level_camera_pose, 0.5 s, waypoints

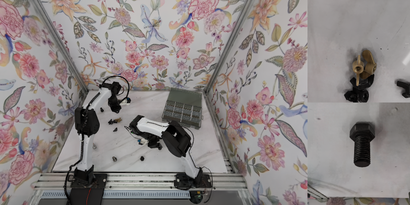R 46 805 336, 60 80 -2, 3 1 100, 56. L -272 791 573, -1 100 1, 45 1 -89, 16. Camera 899, 0 77 64, 100 0 0
R512701334560580498503501600056 L432698393499600501545501411016

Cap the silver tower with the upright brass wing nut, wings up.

L433702393500600500541500409015
